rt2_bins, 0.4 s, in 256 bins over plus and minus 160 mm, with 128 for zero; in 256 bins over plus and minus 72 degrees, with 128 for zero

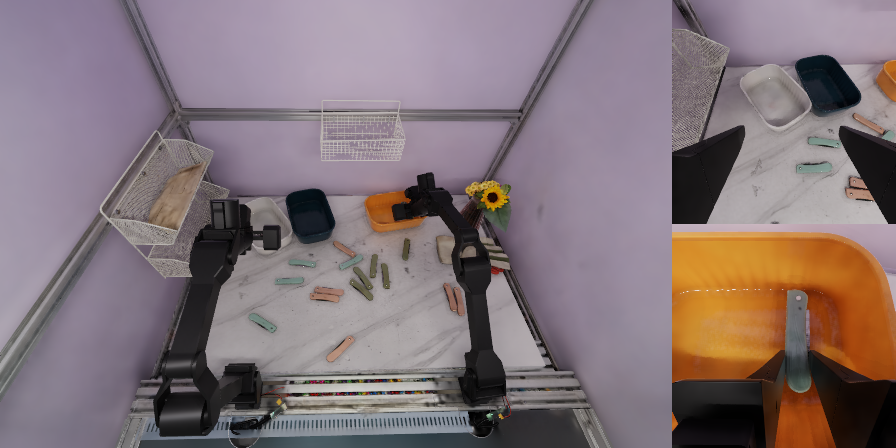R 613 -238 45, 52 10 -85, 18 -98 0, 18. L 349 300 271, 75 -1 -66, -2 -100 -1, 86. Camera -123 84 881, 63 -2 -77, -2 -100 1

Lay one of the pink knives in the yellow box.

0 126 131 132 128 127 129 154 128 128 128 128 128 128 0
